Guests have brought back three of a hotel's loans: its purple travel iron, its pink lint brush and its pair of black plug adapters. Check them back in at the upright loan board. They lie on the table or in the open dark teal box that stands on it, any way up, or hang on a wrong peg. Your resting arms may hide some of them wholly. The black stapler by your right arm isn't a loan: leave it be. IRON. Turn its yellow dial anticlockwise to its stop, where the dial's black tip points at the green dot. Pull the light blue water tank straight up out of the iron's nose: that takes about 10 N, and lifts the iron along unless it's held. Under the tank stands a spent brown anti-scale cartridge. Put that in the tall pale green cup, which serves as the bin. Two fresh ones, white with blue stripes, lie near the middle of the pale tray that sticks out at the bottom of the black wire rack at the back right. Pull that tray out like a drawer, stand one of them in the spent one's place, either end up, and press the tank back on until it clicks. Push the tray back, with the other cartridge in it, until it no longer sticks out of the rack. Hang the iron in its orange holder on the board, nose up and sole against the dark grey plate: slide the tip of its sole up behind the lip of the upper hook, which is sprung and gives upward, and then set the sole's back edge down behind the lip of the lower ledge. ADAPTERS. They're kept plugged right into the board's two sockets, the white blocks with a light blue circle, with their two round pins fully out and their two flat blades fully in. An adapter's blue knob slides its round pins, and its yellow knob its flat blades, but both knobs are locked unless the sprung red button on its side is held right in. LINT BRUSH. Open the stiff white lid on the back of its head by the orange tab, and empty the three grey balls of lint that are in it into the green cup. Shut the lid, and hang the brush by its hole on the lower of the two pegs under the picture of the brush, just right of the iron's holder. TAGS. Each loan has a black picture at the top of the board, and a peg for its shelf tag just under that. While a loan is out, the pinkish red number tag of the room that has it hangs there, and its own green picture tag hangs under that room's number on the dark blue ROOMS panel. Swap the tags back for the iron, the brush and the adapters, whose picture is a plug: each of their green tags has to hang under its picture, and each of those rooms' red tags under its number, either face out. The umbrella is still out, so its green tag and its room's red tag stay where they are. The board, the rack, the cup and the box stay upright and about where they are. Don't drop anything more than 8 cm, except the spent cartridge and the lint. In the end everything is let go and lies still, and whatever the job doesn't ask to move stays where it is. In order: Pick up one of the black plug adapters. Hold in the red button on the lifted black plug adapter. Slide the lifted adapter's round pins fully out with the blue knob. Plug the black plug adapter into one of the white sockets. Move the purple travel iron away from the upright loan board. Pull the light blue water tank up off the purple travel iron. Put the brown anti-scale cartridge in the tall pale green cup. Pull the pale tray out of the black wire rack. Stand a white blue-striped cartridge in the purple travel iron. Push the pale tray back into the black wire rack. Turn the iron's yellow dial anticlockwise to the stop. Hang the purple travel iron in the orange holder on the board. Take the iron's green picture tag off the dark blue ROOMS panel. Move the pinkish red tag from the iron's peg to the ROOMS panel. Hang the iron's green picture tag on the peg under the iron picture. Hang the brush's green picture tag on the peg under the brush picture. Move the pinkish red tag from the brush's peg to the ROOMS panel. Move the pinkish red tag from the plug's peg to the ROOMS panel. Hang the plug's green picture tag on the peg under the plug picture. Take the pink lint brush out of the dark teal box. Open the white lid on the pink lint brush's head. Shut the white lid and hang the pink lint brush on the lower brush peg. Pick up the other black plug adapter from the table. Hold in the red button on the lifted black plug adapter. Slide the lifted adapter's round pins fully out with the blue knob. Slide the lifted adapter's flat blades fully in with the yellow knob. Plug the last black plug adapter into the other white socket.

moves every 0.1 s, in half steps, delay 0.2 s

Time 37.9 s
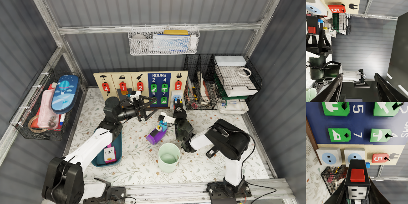C553 R535687383501500600500400500037 L504644356595497531495400505065

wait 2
R501504507
R502504512
R500504516500502497490
R497502521
R496502520
R497504518
R497510515
R498512513
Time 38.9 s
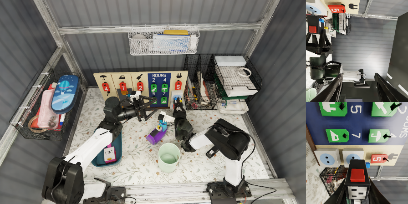C553 R535686384502499600501400499037 L504644356595497531495400505065

R498512513
R498512513
R496514511
R498512507
R497508503
